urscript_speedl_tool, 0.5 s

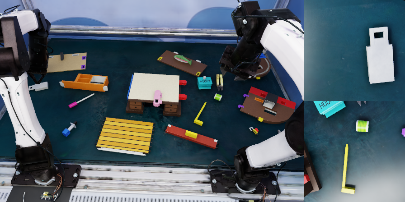R 251 475 549, -1 93 36, 89 17 -42, 34. L -444 587 670, -32 95 -5, -22 -2 97, 55. Camera 686, 0 74 68, 100 0 0

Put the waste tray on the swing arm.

speedl(in_tool([0.000, 0.000, 0.000, 0.00, 0.00, 0.00]), a=5) # right
rq_move(164) # right
speedl(in_tool([-0.007, 0.047, 0.023, 0.03, -0.04, -0.09]), a=5) # left
rq_move(113) # left
